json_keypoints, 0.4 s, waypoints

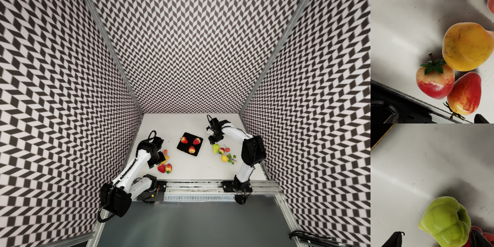R 316 -179 93, 2 1 -100, 50 -87 0, 58. L 134 264 116, 0 0 -100, 51 -86 0, 67. Camera -118 59 882, 63 1 -78, 0 -100 -1
{"right": {"points": [313.9, -180.7, 212.8, 297.2, -145.5, 92.8, 335.7, -213.0, 92.9]}, "left": {"points": [133.7, 264.2, 236.3, 156.3, 226.2, 116.5, 111.4, 301.2, 116.1]}}

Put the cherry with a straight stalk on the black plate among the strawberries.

{"right": {"points": [282.1, -309.8, 229.7, 271.3, -273.1, 109.6, 292.6, -346.9, 109.7]}, "left": {"points": [133.8, 264.1, 236.3, 156.5, 225.7, 116.4, 111.0, 301.8, 116.2]}}
